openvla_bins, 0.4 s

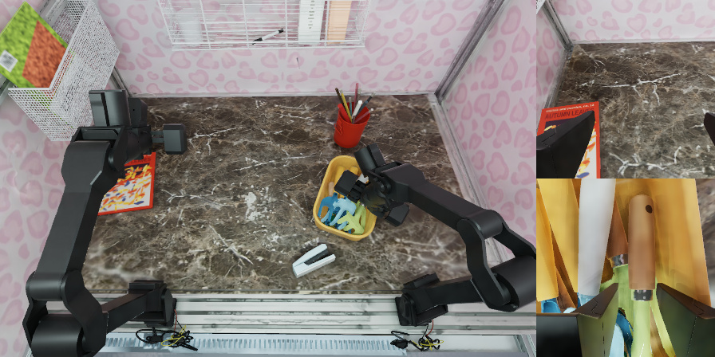R 266 68 848, 4 25 97, 84 52 -17, 30. L -264 -103 702, 1 -31 95, 100 1 -1, 85. Camera 813, -2 -52 -86

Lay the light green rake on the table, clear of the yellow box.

128 131 135 129 128 128 92 128 128 128 128 128 128 253
